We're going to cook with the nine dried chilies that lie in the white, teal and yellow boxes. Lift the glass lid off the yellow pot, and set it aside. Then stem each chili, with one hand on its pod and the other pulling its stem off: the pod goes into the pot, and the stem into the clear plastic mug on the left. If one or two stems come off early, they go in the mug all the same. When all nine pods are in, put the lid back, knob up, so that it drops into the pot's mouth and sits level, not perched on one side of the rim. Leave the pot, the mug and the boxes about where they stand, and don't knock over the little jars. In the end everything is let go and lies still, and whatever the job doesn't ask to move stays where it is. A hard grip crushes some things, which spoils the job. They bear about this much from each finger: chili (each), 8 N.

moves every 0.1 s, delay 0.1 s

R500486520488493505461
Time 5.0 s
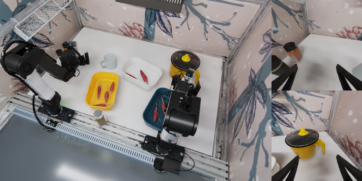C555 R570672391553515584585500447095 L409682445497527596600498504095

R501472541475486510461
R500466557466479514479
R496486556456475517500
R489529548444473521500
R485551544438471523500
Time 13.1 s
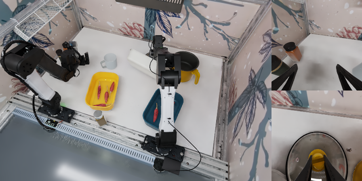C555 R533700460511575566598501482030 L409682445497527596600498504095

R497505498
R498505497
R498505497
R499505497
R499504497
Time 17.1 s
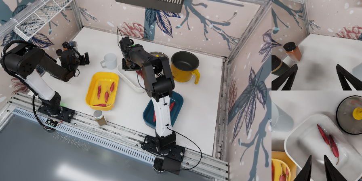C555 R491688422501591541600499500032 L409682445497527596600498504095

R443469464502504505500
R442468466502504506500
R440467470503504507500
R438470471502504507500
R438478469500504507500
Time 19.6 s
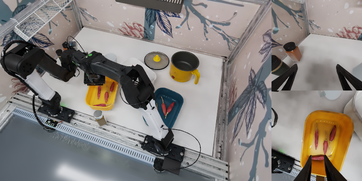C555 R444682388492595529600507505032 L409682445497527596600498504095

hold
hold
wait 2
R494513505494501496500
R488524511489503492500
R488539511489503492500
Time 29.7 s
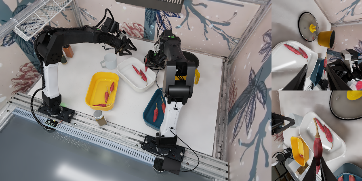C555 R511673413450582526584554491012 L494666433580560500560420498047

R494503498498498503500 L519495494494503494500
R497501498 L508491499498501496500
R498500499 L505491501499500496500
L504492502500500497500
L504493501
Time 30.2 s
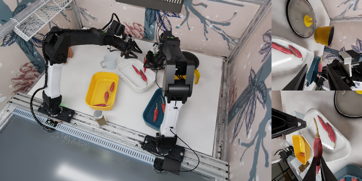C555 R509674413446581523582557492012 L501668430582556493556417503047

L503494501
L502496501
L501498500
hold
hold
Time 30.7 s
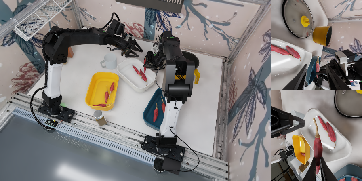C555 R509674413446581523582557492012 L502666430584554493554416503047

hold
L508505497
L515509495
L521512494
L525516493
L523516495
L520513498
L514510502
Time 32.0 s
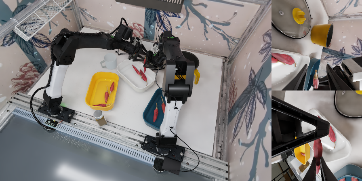C555 R509674413446581523582557492012 L512670427584553492554416503047

L501506502
L501506502
L501506501500499501460
L501504501500500501460
L500502501500500501480
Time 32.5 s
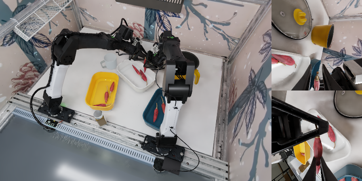C555 R509674413446581523582557492012 L513671427584554493554416503015

hold
hold
hold
hold
hold
hold
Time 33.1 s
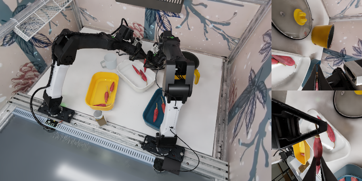C555 R510674413447581523582556492012 L513672428584554493555416503004

hold
R500500498 L499500505
R500500496 L499499509
R503500495 L495497514
R505499494501500500500 L491495518500500500500
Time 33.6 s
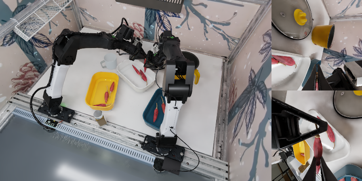C555 R510674413447581524582556492012 L513672428583555492556417503004

R522496499502500496500 L476496522499495506500
R538493503502501492500 L462497525499490513500
R563488512503503486500 L443503525497482525500
R581485523506504482500 L432504519496477534500
R586488525506502479500 L426500510496474540500
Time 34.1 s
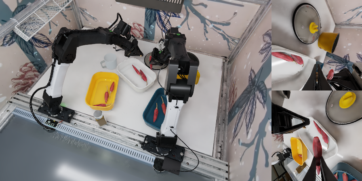C555 R521670417453583530585552493012 L504674437574567499567426511004

R585492522504501479500 L422497507496472543500
R579500518503500478500 L416500505494470545500
R575506515503500478500 L411507503492468548500
R569515512503501478500 L408516503491468548500
R566521513504501478500 L406527503490468548500
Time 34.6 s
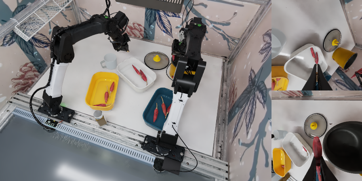C555 R553666429475588540595531492012 L483671443534593515585463536004

R547516510504500483500 L409535500489473541500
R529509508503500488500 L415532500491479533500
R514504504502499493500 L438518497494487522500
R509504502501500495500 L461510495496492514500
R508504501500500496500 L479503492497495508500
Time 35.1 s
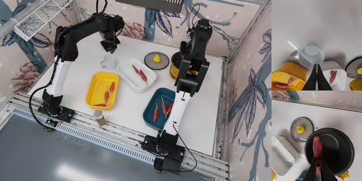C555 R565669432487589543598518492012 L460680447495599512581498559004

R507505500500500497500 L486502491497497506500
R505505500 L488502491498497505500
R502505500 L488502491498497505500
R501502500 L490501492498498504500
L494496495
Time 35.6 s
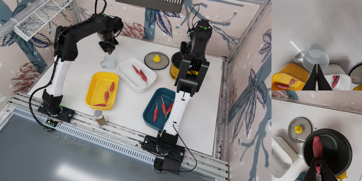C555 R567670432490589544599515492012 L456682447489599510579503561004

L497494497
L499494498
L500494499
L501495500
L501497500
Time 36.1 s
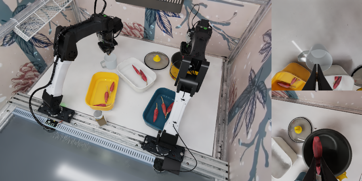C555 R567670432490589544599515492012 L454682446487599509578504562004

hold
hold
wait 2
R499516499 L502516499
R500531498 L502531498
R500542498 L504541498
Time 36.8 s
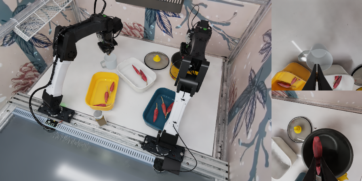C555 R567674432489590542599515492012 L454683445486599509578505562004

R501535502504500499500 L508542502
R504524509507500497500 L511533508504501496500
R506518512509500497500 L512528511504500496500
R507511515509500497500 L510518511503500497500
R506510515507500497500 L508513508
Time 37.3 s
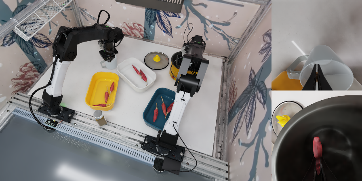C555 R566693429488591539598516491012 L454696444486599509579505561004

R504505511505500498500 L505512505
R503503507503500499500 L503512503
R502502503 L502513502
R501501501 L502513502
L502512502
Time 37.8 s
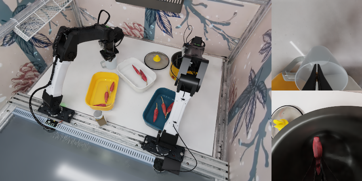C555 R567695432490590543599515492012 L455696445487599510579504561004

L502509501
L502503501
L502498501
L501497501
L501498501
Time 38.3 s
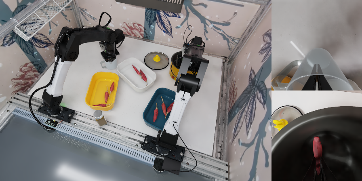C555 R567695432490590543599515492012 L456699445487599510579505561004

hold
hold
hold
hold
hold
R500500500500500500511 L499500499500500500508
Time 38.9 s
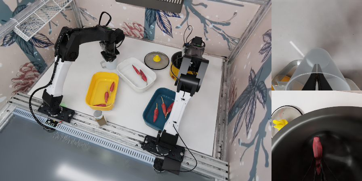C555 R567695432490590543599515492012 L456699445487599510579504561004

R500500500500500500511 L499500499500500500508
R500500500500500500506 L499500499500500500506
R500500500
hold
hold
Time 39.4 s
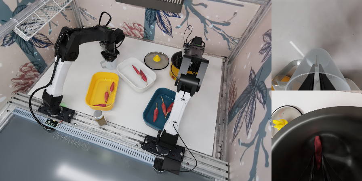C555 R567695432490590543599515492022 L456699445487599510579504561012

R500485500 L499489499
R500471500 L499479499
R500451501 L500463499
R500434503 L501450500
R490434497 L492446502
R480442488498500499500 L481448500
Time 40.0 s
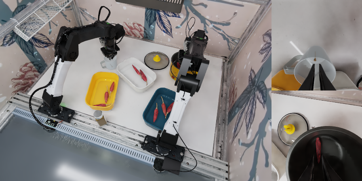C555 R568683435491589545599514492022 L457690447488599511579503561012

R457461475494500499500 L459455504
R440467471494501497500 L442458511
R426473468495502495513 L451467510
R424480467496503494513 L470478504
R429488468496505493507 L490490496499504501500
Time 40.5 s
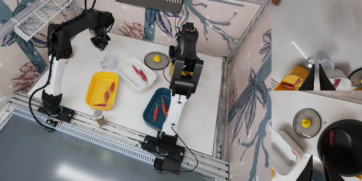C555 R548674426491592538599512496030 L443677452488599510576503565012

R434493471497507493500 L502496492498505501500
R435495473498508493500 L501496494499504500500
R436496474499509493500 L499496496499503500500
R436495474500509492500 L499496498
R436495473500509492500 L499495499
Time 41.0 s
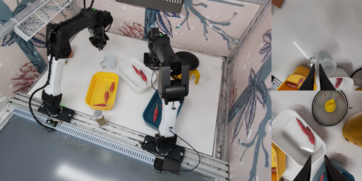C555 R516677414497596528600504497034 L442677451487599509578504562012

R436496472499509492500 L499495499
R438498470498510493500 L500495500
R439501471497510492500 L500496500
R438503474497510492500
R437505473496510491500
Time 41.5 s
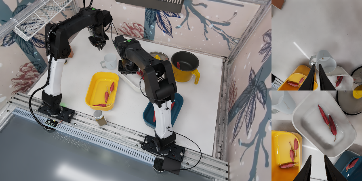C555 R485679402504597525600497497034 L442675450488599510579504561012

R438505472496510491500
R439504471496509491500
R440504470496509491500
R467501477497508491500
R492498485498508492500
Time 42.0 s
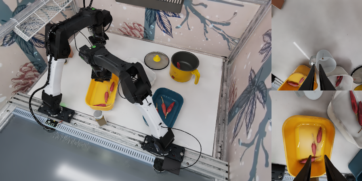C555 R453683393508598519600492496034 L442675450488599510579504561012

R513495490499507492500
R517492499501506494500
R512492501502504496500
R509492501502503496500
R507492501502502497500
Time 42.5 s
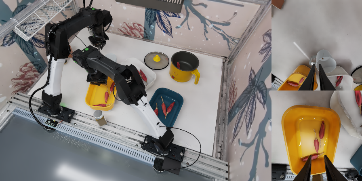C555 R452684389514598516599487492034 L442675450488599510579504561012

R504493502502501498500
R502497501
hold
hold
hold
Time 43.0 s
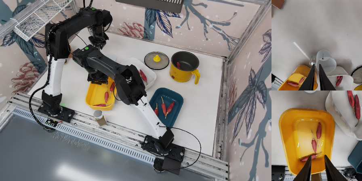C555 R454683389517597517598484490034 L442675450488599510579504561012

hold
R509502519501504504500
R520506537501507506500
R523515544501508507500
R519525540500507507500
R504538521499502506500
